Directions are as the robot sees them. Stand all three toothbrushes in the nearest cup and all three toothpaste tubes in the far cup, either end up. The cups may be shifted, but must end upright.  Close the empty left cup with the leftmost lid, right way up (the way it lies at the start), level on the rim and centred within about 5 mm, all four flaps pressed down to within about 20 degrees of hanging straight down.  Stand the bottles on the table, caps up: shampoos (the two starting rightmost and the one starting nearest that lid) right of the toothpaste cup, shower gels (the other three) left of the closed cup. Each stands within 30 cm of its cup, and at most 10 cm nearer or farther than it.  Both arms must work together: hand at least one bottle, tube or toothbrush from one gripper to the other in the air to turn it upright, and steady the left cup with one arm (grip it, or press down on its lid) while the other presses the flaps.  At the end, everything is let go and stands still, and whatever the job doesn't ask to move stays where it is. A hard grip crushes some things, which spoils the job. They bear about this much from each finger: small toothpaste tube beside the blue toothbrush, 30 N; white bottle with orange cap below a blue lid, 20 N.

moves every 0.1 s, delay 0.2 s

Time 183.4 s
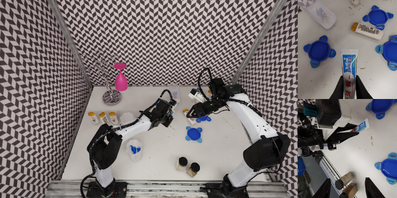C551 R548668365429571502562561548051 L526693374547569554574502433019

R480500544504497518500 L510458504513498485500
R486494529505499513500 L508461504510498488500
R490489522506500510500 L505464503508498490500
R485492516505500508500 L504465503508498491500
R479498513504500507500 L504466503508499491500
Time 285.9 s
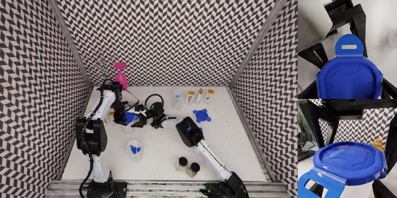C551 R464699372409492460460499592074 L462692371525597497500497400089

L502501499498499498505
L502501498
L501501498
hold
hold
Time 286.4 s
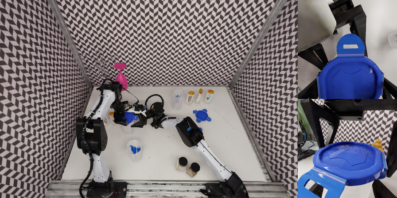C551 R464699372409492459460497591074 L462692371527596496500496400093

hold
L500499499
L500490499503499500500
L500481500506499500500
L500466503516499500500
L500451506525499500500
L500449504526492499500
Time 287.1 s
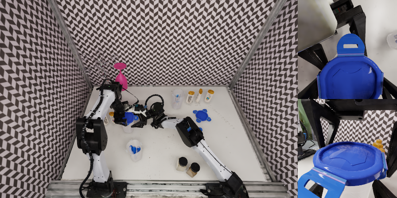C551 R464699371409492459459497591074 L462691370527596496501496400093

L501459499521485497500
R499501504 L500484493506472493500
R499500506498503499500 L499504489494463488500
R499501507498503499500 L498510490489457484500
R499501506498503499500 L497507490489453482500
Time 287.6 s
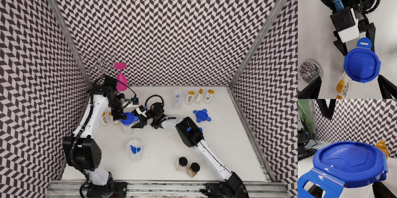C551 R464699370410492456457496590074 L462675372530591527523521405094

R499501506498503499500 L497501491490452480500
R499501506498503499500 L497498491490451478500
R499501505 L498499491489452477500
R500501504 L498501491488452476500
R500501503 L498504490487456477500
